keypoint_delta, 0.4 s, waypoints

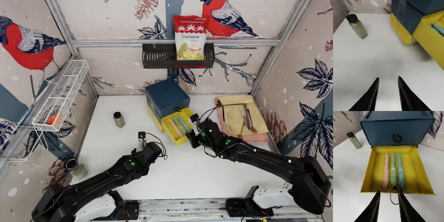R 124 710 443, -43 61 67, 86 5 51, 38. L -105 758 377, -7 66 75, 100 1 8, 37. Camera 883, 0 77 64, 100 -1 0

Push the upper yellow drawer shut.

R533533465481458522507454535 L501500499504500502495500501
